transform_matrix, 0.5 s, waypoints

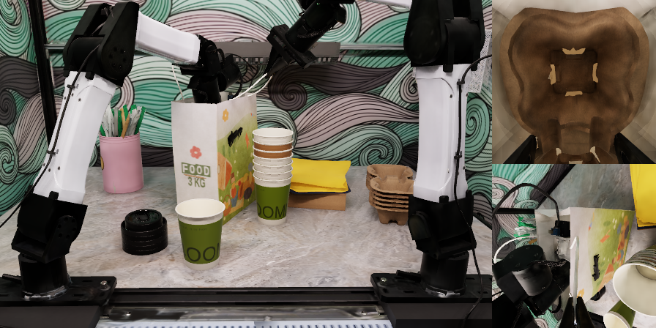R 364 -57 326, 41 58 -70, -28 -65 -70, 4. L 399 60 135, 29 -12 -95, -44 -90 -2, 73. Camera -586 6 403, 96 -1 -28, -1 -100 0
right matrix: 0.868 -0.280 0.410 0.364 -0.485 -0.652 0.582 -0.057 0.104 -0.704 -0.702 0.326; gripper: 0.004
left matrix: 0.852 -0.437 0.289 0.399 -0.420 -0.899 -0.121 0.060 0.313 -0.019 -0.950 0.135; gripper: 0.073

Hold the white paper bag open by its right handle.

right matrix: 0.869 -0.279 0.410 0.364 -0.484 -0.652 0.584 -0.056 0.104 -0.705 -0.701 0.327; gripper: 0.002
left matrix: 0.883 -0.440 0.164 0.397 -0.434 -0.898 -0.075 0.057 0.181 -0.005 -0.984 0.081; gripper: 0.071
